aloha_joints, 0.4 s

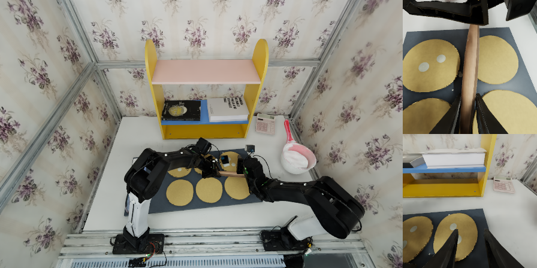R joints 33 85 25 32 31 16, 348 -167 112, 93 1 -37, 1 -100 -2, 42. L joints -38 115 70 -17 35 44, 298 -43 47, -3 -69 -73, -100 1 2, 22. Camera -149 57 874, 65 -2 -76, -2 -100 1
[-0.656, 2.007, 1.227, -0.295, 0.603, 0.764, 0.25, 0.577, 1.478, 0.441, 0.566, 0.539, 0.271, 0.47]

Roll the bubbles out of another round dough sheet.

[-0.584, 2.072, 1.308, -0.273, 0.607, 0.752, 0.00, 0.636, 1.631, 0.483, 0.647, 0.593, 0.299, 0.47]
